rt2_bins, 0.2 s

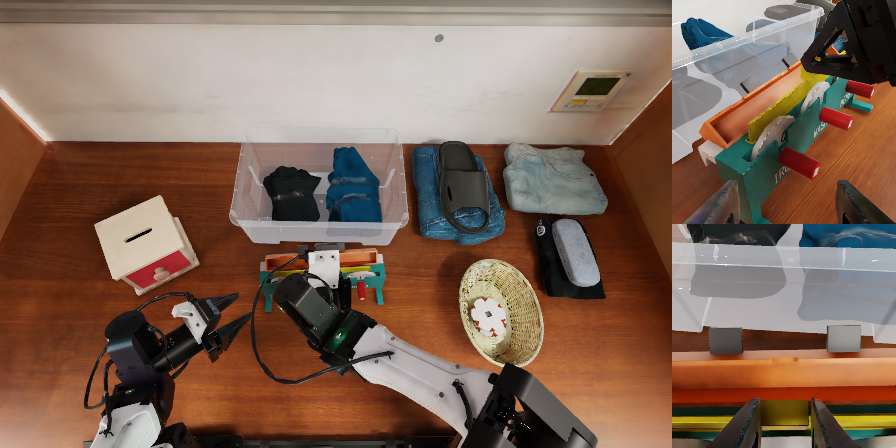R 328 7 132, 81 6 -58, 7 -100 -1, 21. L 248 158 139, 62 -75 -22, -77 -64 2, 45. Camera 60 -15 820, 47 -1 -88, 0 -100 1

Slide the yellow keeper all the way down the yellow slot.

0 128 128 126 128 128 128 230 128 128 128 128 128 128 133
